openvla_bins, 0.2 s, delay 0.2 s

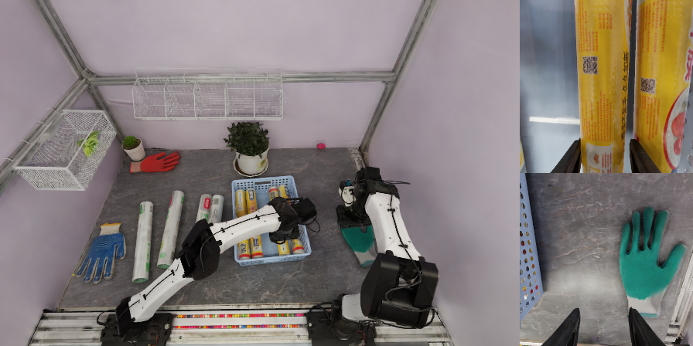R 289 164 820, -3 47 88, 99 -9 8, 46. L 82 225 905, 3 42 91, 99 -13 3, 46. Camera 879, 0 -63 -77

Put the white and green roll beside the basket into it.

128 128 128 128 128 128 125 125 113 106 128 140 120 125
